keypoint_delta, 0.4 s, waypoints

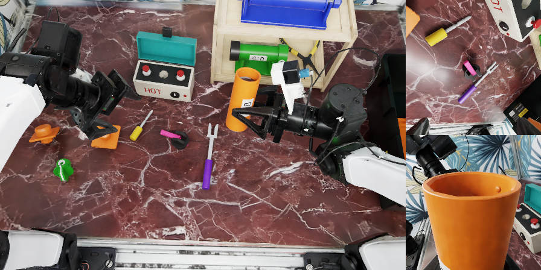R 79 607 333, -96 3 28, 27 36 89, 46. L -159 648 339, 51 84 17, 62 -49 61, 83. Camera 822, 1 91 41, 100 -1 0

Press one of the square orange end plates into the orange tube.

R501504491511506529483482443 L453511470478519513442509533
